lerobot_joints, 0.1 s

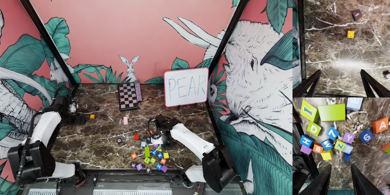R joints 34 78 51 -64 1 -58, 175 -187 80, 0 0 -100, 100 3 0, 48. L joints 14 82 62 -53 2 6, 296 366 127, 28 3 -96, 11 -99 0, 93. Camera -111 -73 895, 62 1 -78, 1 -100 0
{"right_j1.pos": 33.7, "right_j2.pos": 78.0, "right_j3.pos": 51.2, "right_j4.pos": -63.6, "right_j5.pos": 0.5, "right_j6.pos": -58.4, "right_grip.pos": 51, "left_j1.pos": 13.6, "left_j2.pos": 81.8, "left_j3.pos": 62.2, "left_j4.pos": -53.3, "left_j5.pos": 1.7, "left_j6.pos": 5.8, "left_grip.pos": 100}

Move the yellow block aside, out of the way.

{"right_j1.pos": 39.8, "right_j2.pos": 68.4, "right_j3.pos": 43.9, "right_j4.pos": -65.2, "right_j5.pos": 0.8, "right_j6.pos": -60.1, "right_grip.pos": 53, "left_j1.pos": 13.6, "left_j2.pos": 81.8, "left_j3.pos": 62.2, "left_j4.pos": -53.3, "left_j5.pos": 1.7, "left_j6.pos": 5.8, "left_grip.pos": 100}
